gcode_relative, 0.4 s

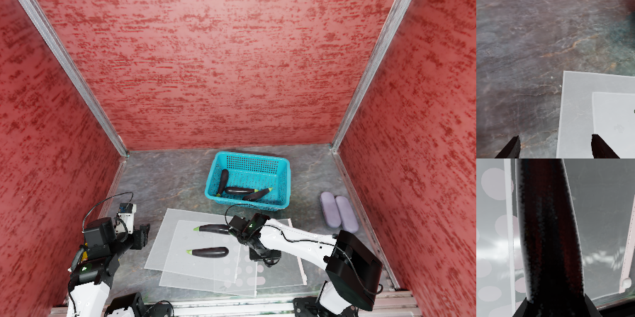R 164 -132 72, 4 -24 -97, -1 -97 24, 35. L 251 317 155, 75 -6 -66, -8 -100 0, 56. Camera -62 -28 881, 64 -1 -77, -4 -100 -1

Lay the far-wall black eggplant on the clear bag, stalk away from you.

T1 G91 G1 X0.2 Y-0.3 Z-20.5 A0.1 B0.2 C0.1 S0.0
T2 G91 G1 X0.0 Y0.0 Z0.0 A0.0 B0.0 C0.0 S55.6
